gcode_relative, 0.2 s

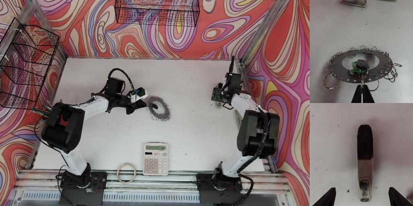R 421 -363 77, 54 -10 -84, -19 -98 0, 72. L 345 45 101, 14 -84 -53, -99 -17 1, 1. Camera -123 -5 932, 50 0 -87, 1 -100 1

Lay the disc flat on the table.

T1 G91 G1 X0.3 Y-0.1 Z0.0 A0.0 B0.0 C0.0 S72.0
T2 G91 G1 X-2.1 Y11.1 Z-14.1 A3.5 B0.7 C0.0 S0.0
